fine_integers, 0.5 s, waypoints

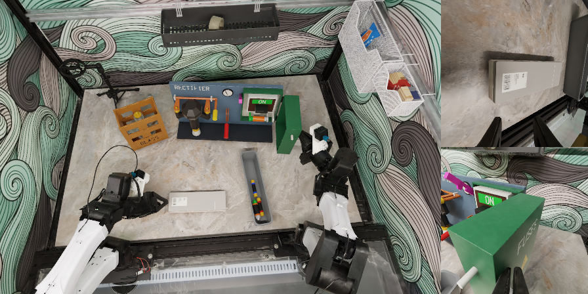R 325 -322 208, 93 34 -13, 35 -93 5, 2. L 156 167 97, 23 -60 -76, 2 -78 62, 35. Camera -103 -26 992, 46 -2 -89, -7 -100 -1
32452,-32199,20783,-21790,-4443,-19226,235,15626,16725,9650,24576,1299,2789,3454

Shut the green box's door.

31979,-26056,19344,-22723,-2547,-19172,208,15635,16724,9646,24566,1288,2800,3416
